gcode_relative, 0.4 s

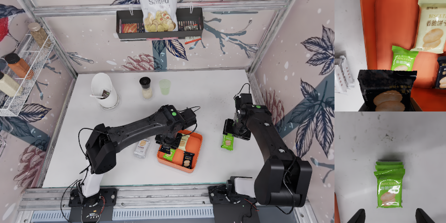R 241 -330 105, 12 -5 -99, -31 -95 0, 60. L 201 -24 102, 1 10 -99, -35 -93 -10, 41. Camera -91 -34 866, 52 1 -85, -2 -100 -2

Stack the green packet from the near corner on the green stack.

T1 G91 G1 X-7.2 Y40.6 Z-0.7 A0.4 B0.9 C-0.5 S60.0
T2 G91 G1 X29.1 Y33.7 Z-2.2 A-0.8 B0.2 C0.2 S38.9
